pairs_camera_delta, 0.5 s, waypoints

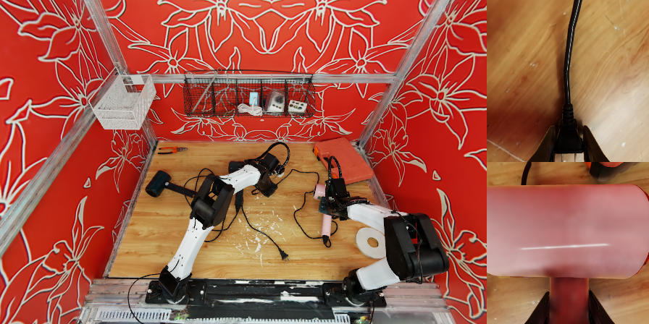R 365 196 952, 15 21 97, 95 23 -20, 33. L 116 134 1032, 29 43 86, 65 57 -50, 27. Camera 889, -1 -65 -76

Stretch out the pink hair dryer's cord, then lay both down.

R: position x=+0 y=+5 z=-1 rotation rx=-1.6 ry=-0.3 rz=-0.4 grip=-33 | L: position x=-1 y=-3 z=-1 rotation rx=+0.4 ry=-0.3 rz=+0.0 grip=-27
